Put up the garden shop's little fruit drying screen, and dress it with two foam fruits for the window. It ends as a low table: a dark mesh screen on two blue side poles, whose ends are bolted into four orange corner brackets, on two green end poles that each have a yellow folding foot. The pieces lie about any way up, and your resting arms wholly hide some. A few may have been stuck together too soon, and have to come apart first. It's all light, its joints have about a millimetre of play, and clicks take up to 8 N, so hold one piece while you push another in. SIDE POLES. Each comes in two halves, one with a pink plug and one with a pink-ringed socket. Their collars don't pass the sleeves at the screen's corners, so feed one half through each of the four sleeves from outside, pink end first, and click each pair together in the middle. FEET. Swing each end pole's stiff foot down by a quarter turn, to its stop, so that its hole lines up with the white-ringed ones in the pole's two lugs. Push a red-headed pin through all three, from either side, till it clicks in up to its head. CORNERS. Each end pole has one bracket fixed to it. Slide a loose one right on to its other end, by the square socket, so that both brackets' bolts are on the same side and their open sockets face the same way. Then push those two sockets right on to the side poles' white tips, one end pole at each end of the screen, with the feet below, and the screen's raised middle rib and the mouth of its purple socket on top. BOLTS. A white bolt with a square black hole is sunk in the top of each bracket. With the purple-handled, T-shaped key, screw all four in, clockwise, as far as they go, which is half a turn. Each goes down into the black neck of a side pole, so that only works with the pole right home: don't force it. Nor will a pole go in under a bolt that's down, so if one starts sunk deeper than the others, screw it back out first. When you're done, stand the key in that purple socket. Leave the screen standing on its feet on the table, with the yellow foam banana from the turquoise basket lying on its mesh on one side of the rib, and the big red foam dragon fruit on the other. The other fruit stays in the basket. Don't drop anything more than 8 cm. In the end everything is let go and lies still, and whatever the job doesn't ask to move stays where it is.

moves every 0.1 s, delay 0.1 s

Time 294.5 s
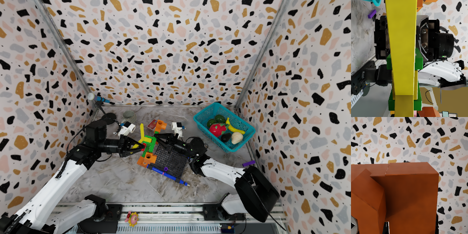C550 R482643345408478532480597511016 L473643329598519505519402490014

R494500487502494499490 L498500510502495502490
R495499490501496499490 L499500508502496502490
R495499491501496500490 L499500507502496502490
R496499494501497500490 L499499506502497502490
R498499496501499500490 L500499505501498501490
R499499499500500500490 L500499504
R500499502500502500490 L500499502501499501490
R500499502 L500500502
L500500503
L500500503
L500500503
L500500503
L500500502
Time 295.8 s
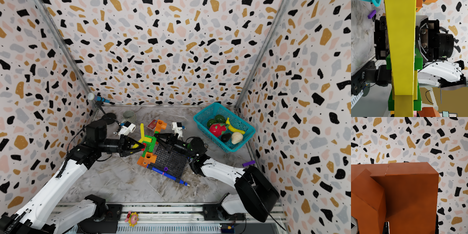C550 R482643345408478533480597511016 L473643330598519505519402490014

hold
hold
hold
hold
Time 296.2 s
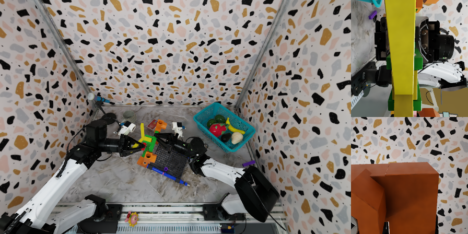C550 R482643346408478533481597511016 L473643330598520506520403490014

hold
hold
hold
R500498499 L500500500500500499514
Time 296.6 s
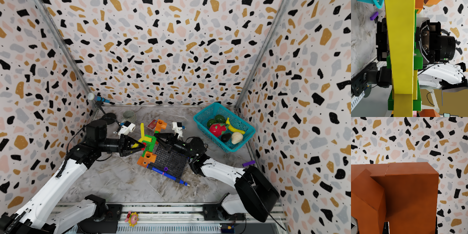C550 R482643346408478534481598511016 L473643330598520507521403490015

R500498499 L500499500500501499509
R500498499 L500500500500500500507
L501499498
R502501501 L501498497
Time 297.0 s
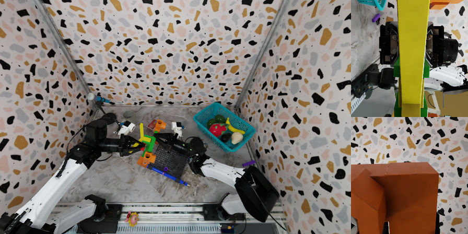C550 R481643345408478533481597512016 L473644331597521508522403490023

R502501501 L500498498
R507502508500503500490 L497499497500502498500
R512503514499504500490 L495499497499503498500
R517503519499506500490 L494499496499503498500
R520503523499508500490 L493499496499503499500
R521503523499508500490 L493499496500503499500
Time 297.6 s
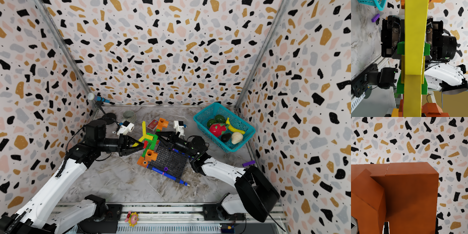C550 R485643350410478537481597513016 L472644331598520508521403491023

R522503523499508500490 L492497496501503499500
R523503522499508500490 L491497495501503499500
R522503521499508500490 L490496495501503499500
R515503514499506500490 L490496494500504499500
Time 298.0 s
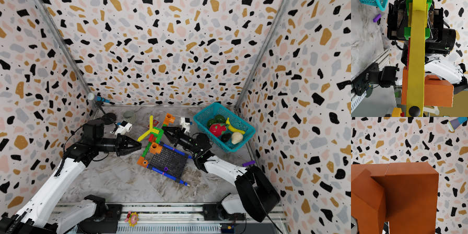C550 R492643357414478545483597514016 L469643331597521508521403491023

R508503508499503500490 L490497494500504499500
R503503503 L490497493500504499500
R502503502 L489498492500504499500
R502503503 L489497492499504498500
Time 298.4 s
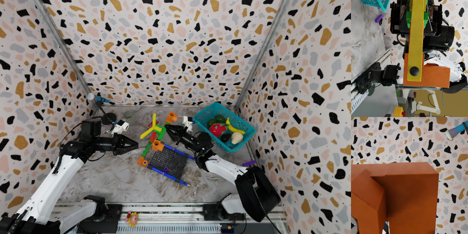C550 R493643358414478547483597515016 L465643332597522508523403490023

R502503503 L489497492499504498500
R503510516499506493490 L489498491499504497500
R504518528498510487490 L489497490499503497500
R506529542497514477490 L489497490499503497500
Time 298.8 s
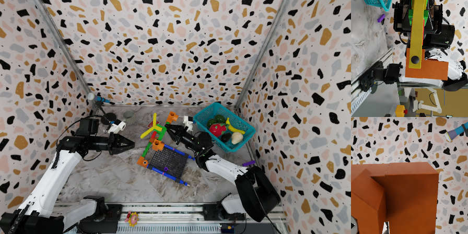C550 R494643362415481550489598518016 L461643332597523508524403490023

R509541551495517470490 L489496490498504497500
R514554552492517464490 L500519492495509511500
R518564547490516460490 L510542493491514524500
R523567538489513457490 L518564493491517537506
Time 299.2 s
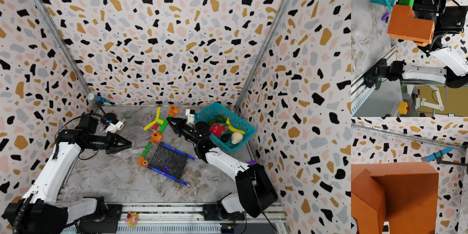C550 R497649375422501562516597517016 L460646333595531502531405491023

R526567530488510456490 L518575494493518545506
R531565520487506455490 L515577498500515549500
R534563512486503454490 L512575504505512551500
R539562502484499454490 L511570511512507549500
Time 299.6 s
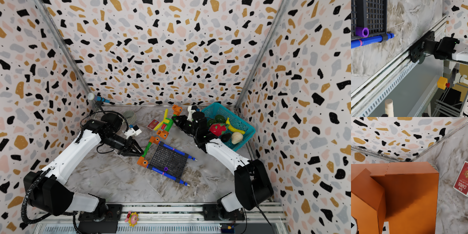C550 R507663386438538569558581508016 L470671330566573480570431481028

R542561494482496454490 L512565519517503548500
R545559484479493454490 L515557524523500544500
R548558475477490454490 L520550528528498541500
R550555464474485455490 L525540529534496535500
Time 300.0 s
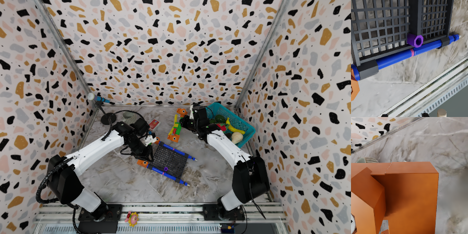C550 R519673386458567561586550504016 L479689334528596493588472463028

R554553456471482456490 L530532529538495531500
R556554446467478457490 L536521524542494524500
R558555438463475459490 L540513521545493519500
R551552436463475465490 L536505516542493512500
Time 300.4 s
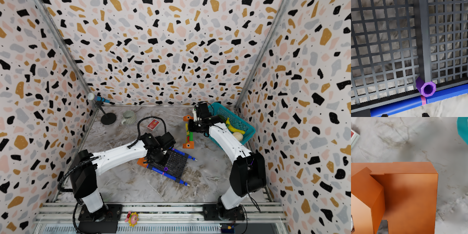C550 R533681380478587543598519511016 L492697335506597523589505455028

R545547437464476471490 L531499514538493507500
R530533449472483481490 L515495516527492504500
R518522461479489488490 L503493516518493502500
R509514470484494493490 L496493514511494502500
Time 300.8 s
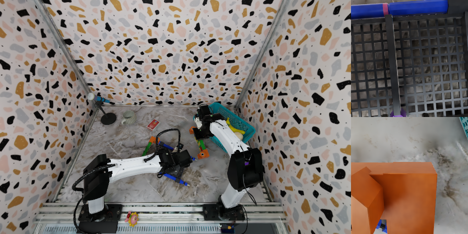C550 R543690370493597524596501526016 L501698336502588548589520460028

R506513474486496495490 L494495510508495502500
R505512476487498496490 L493497507506496503500
R505512476487499497490 L494498506505497503500
R504512477488499497490 L495499504503498503500
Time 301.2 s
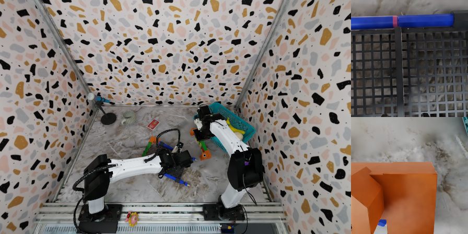C550 R543691369495598520596499529016 L501697339500585553590523464028

R503510480489500498490 L496500502502498502500
R503507484492500498490 L496501501
R503504488494500499490 L497502500
R502502492496500499490 L497502499
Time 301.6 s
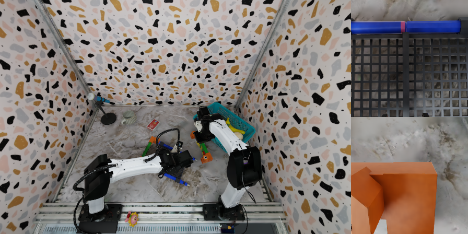C550 R544693365496599513596500529016 L500697340498584555591524466028

R501501496 L499502498
L499501499
hold
hold
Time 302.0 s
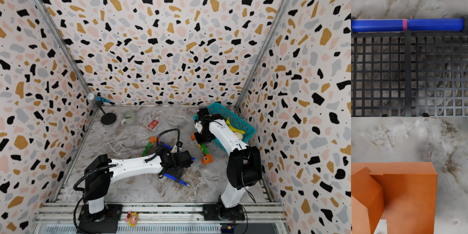C550 R545693364497599511596500529016 L500697339497584555591525466028

hold
hold
hold
hold
hold
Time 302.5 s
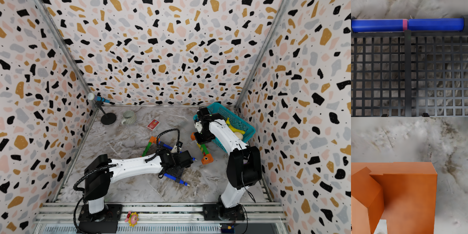C550 R545693364497599511596500529016 L500697339497584555591525466028

hold
L500510504500501500505
L500519508500500500505
L501527510
L499531512
L499525510
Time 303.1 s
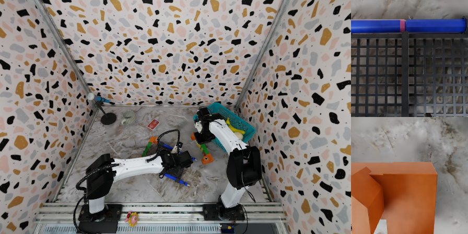C550 R545693364497599511596500529016 L500704342496584554591526467032

L500518510
L501514509
L501514508
L500516507
